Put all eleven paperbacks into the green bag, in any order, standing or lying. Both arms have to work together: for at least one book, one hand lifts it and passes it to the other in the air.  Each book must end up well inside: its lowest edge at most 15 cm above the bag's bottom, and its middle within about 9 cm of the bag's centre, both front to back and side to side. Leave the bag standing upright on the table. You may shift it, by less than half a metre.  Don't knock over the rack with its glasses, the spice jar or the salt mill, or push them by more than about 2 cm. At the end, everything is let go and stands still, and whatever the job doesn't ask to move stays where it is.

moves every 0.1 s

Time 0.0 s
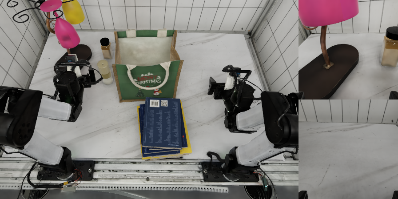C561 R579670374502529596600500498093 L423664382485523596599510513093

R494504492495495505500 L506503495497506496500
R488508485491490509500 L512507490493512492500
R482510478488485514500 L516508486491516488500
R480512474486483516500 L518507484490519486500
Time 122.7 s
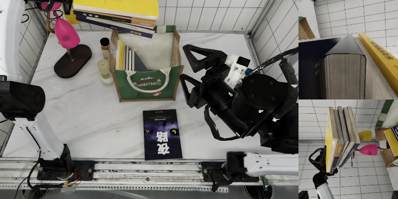C561 R518590326445511583505599490091 L466581376595521521525404486070

R500523490497485493500 L501511501497497506490
R499535485495479489500 L501518503495495509490
R496543481495475485500 L501524506494493512490
R498548480494473484500 L502531511493492515490
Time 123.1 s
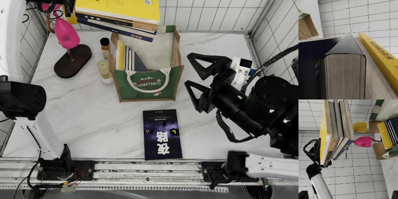C561 R522595324437514576510599489091 L467582375595525521528405489070

R502553481494473483500 L502536515492490517490
R502542483495478487500 L500530515494491514490
R502538480496478488500 L499531515494491515490
R503538480496476489500 L499531515495491516490
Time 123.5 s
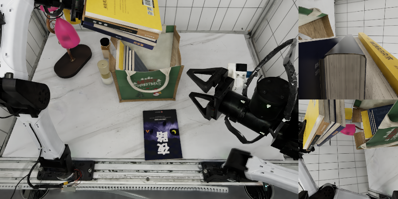C561 R525608322427527563525596489091 L469591377589539523540408498070

R509544482496477487500 L501534516496491518490
R511546481497475487500 L503537516497491520490
R507546475497471488500 L504536514499492521490
R507548475498470490500 L504535513501492522490
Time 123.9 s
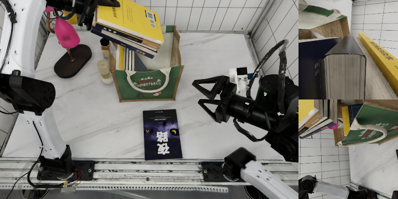C561 R534621323425538554539591489091 L472600379581553524554416504070

R500534474498474494500 L500526512502493518490
R496533474498474497500 L499526513502494518490
R495534476498474499500 L499528514502494519490
R500536484497480499500 L499527514503494519490
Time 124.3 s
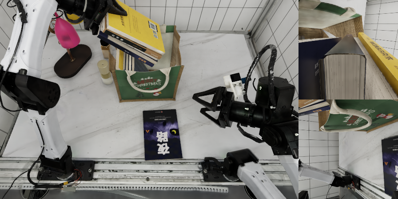C561 R535630320420543542545589495091 L475606379575562523563422505070

R500540485496480500500 L499526515504493520490
R498539483497479501500 L500524513505494520490
R498537484497481501500 L499521513506494519490
R498538485497481501500 L499524515506494520490
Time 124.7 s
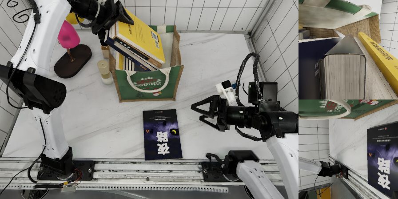C561 R537646319417549526550587497091 L479614379565573522574433506070

R498537486498481502500 L498526516506493521490
R498533487499483503500 L496525517506492521490
R498534489500484504500 L495527517506492521490
R497534490503484505500 L495528518506492521490
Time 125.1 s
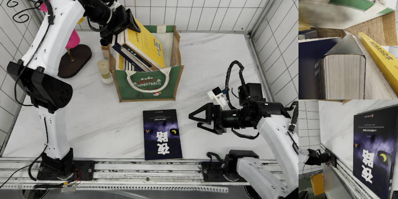C561 R538660317415552511552585501091 L483621380555581521582443505070

R496534492503485506500 L494528518506491521490
R495534492503486507482 L495529518505491521490
R495534492502488509482 L495530518505491521490
R495534492501490510490 L494529519506492521490
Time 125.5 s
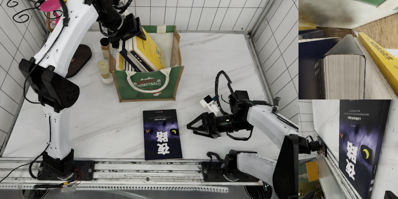C561 R538674315414550498550586506074 L487629380546587519588452505070

R495521495501494509500 L489519518507492518490
R495511494498497508500 L491518517508492517490
R495503494494500508500 L494519517508492518490
R495500491490501507500 L496522516508493519490
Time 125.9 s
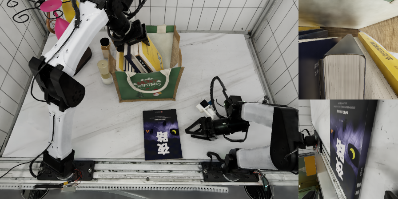C561 R537681314413548493548588507074 L490635380539590518591459506070

R496497490489502507500 L498527517508494519490
R496493493492502506500 L495526517508493519490
R496492493492502506500 L491522516508493519490
R496492494493503506500 L488520515508493519490
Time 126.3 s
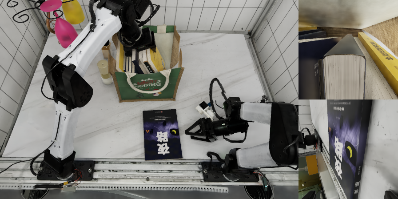C561 R537682313412548492547588506074 L495642380534592517593465504070

R496492494493503506500 L487520515508493519490
R497493494493502505500 L484517513507493518490
R498494495494502504500 L482514512507494518490
R499496496495501502500 L476519509504494520490
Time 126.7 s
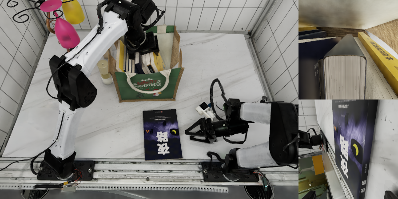C561 R536680312410543491543590501074 L497647380530594517595469505070

R499498498 L472528506501495522490
L467539502497495525514
L463549498494495529506
L458546496492496527521
